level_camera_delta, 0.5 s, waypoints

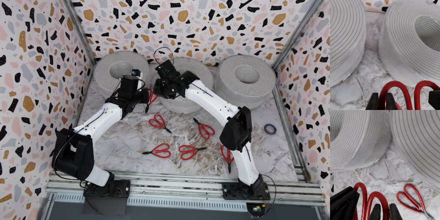R -28 733 553, -39 81 44, 89 45 -4, 9. L -97 744 560, 30 61 73, 95 -24 -19, 9. Camera 931, 0 85 52, 100 0 0

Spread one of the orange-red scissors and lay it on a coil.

R523504484509529519491 L480496491500472520491
